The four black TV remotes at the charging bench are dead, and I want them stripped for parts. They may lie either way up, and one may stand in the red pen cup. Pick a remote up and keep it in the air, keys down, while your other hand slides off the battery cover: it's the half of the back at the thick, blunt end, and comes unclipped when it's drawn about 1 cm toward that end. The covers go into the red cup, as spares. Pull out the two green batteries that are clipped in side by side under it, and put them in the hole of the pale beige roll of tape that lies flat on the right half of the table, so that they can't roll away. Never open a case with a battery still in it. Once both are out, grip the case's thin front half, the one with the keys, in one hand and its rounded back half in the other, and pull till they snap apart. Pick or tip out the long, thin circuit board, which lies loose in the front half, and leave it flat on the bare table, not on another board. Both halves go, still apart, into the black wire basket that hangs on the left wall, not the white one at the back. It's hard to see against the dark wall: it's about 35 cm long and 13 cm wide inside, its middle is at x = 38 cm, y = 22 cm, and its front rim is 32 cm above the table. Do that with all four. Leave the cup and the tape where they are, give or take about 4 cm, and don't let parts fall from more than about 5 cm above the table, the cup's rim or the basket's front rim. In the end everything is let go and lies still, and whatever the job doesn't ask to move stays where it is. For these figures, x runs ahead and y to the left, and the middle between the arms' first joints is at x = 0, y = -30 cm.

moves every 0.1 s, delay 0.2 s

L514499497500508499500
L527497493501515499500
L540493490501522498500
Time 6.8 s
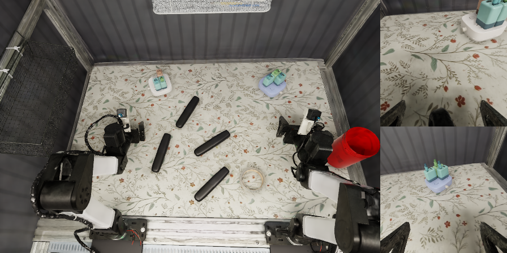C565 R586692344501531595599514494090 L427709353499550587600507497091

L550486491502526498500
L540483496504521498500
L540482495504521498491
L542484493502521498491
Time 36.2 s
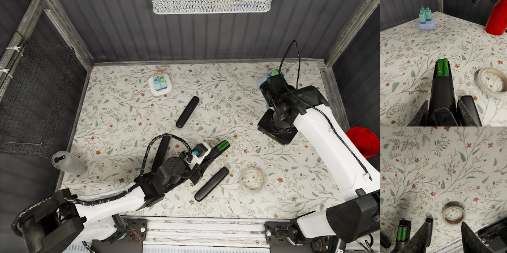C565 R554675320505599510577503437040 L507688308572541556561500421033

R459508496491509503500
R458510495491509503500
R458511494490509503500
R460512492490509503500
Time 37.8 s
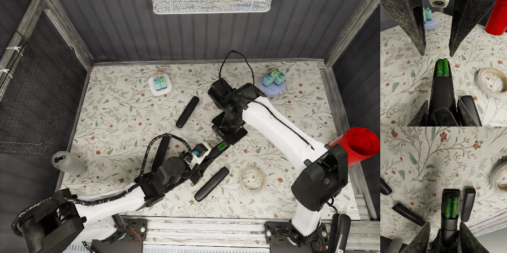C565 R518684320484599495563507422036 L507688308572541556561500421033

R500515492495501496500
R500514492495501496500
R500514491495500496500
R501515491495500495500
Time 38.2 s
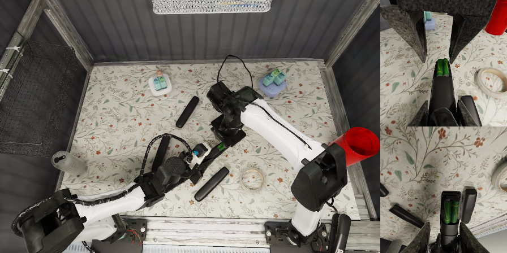C565 R517686320483598495562506422036 L507688308572541556561500421033

R501517490495500495500
R501517491495500495500
R502515491495501495500
R502512492495501495500
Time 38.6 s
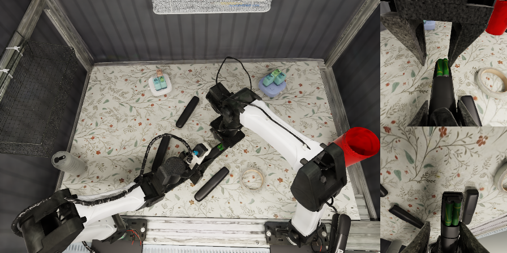C565 R517688319483598495563506422036 L507688308572541556561500421033

R502511492495501496500
R503511492495500495500
R503510491495500495500
R503510491495500495500
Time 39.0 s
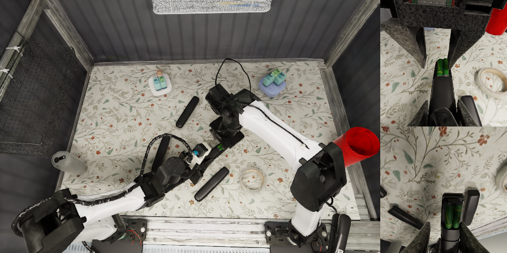C565 R516689320483598495562507422036 L507688308572541556561500421033

R504509492496500496500
R505505493497501496500
R505502495498501497500
R503500498
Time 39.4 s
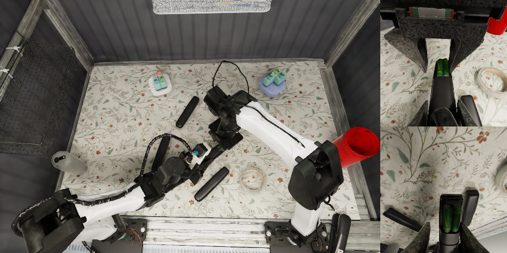C565 R516691318485599492562503422036 L507688308572541555561500421033

R502500500
hold
hold
R499499501
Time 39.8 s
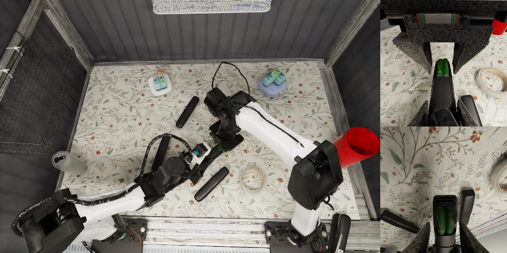C565 R517692317487599490562500421036 L507688308572541555561500421033

R499498501
R499499501
R499498501
R499498501
R499498501
R499498501
R500500502499499502500
R501502502498499503500
R501502502498499503500
R500502501498499503500
R500502501498499502500
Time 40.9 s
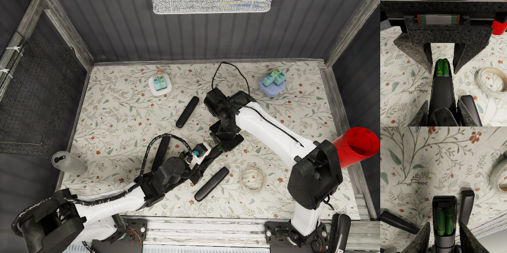C565 R517692317487599490562500422036 L507688308572541555561500421033

R500502500
R500502500
R500502501
R500502501
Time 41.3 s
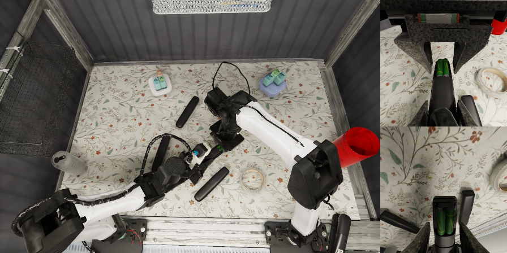C565 R517692317486598489562500422036 L507688308572541555561500421033

hold
hold
hold
hold
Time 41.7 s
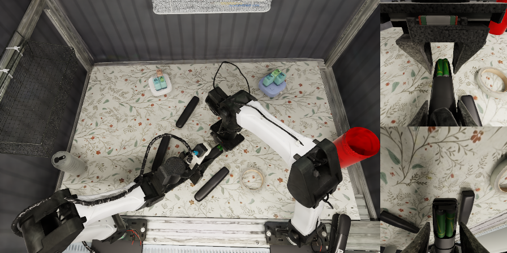C565 R517692317486598488563499422036 L507688308572541555561500421033

R500499500500500500464
R500499500500500500464
R500499500500500500481
R500500500500500500481
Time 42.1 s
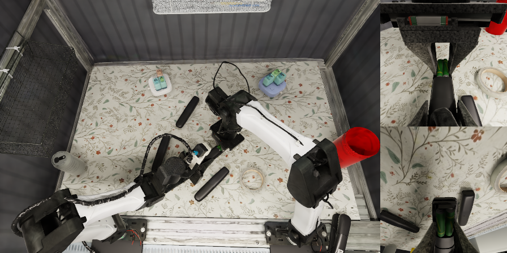C565 R517692317485598488563500422020 L507688308572541556561500421033

R500500500500500500481
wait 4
R500498500499500502490
R500496500498500503490
R500494500497500504490
R501492501497500504490
R501492501497500504490
R501492500497500503490 L499502500
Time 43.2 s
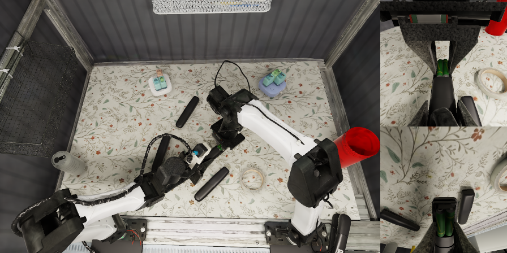C565 R517692317483598486563500422020 L507688308572540556561500421033

R501492500 L499504500
R501491500 L499505499
R500493500 L499505499
R500494500 L498506499
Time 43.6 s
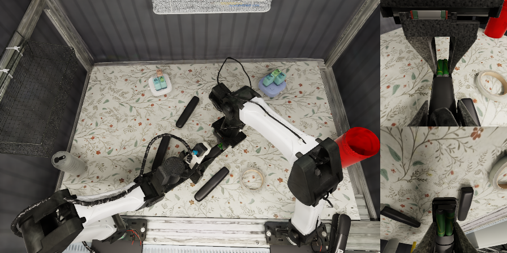C565 R518690318482597484563499422020 L508687308573539556561500421033

R500495500 L498507499498500503490
R500495500 L498507499498500503490
R500495500 L499507499498500503490
R500495500 L499507499498500503490
R500496500 L498507499498500503490
R499497499 L498508499498500503490
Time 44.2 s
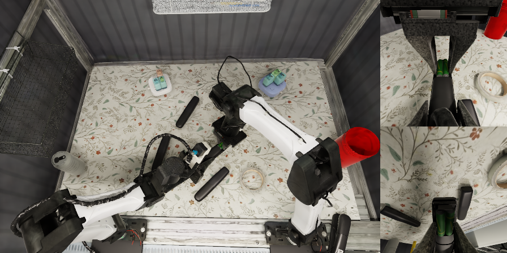C565 R518689318482597484563499422020 L508686308573538556561500421033

R499497499 L498508498498500503490
R499497499 L498508498
R499497499 L498508498
R499498499 L498508498
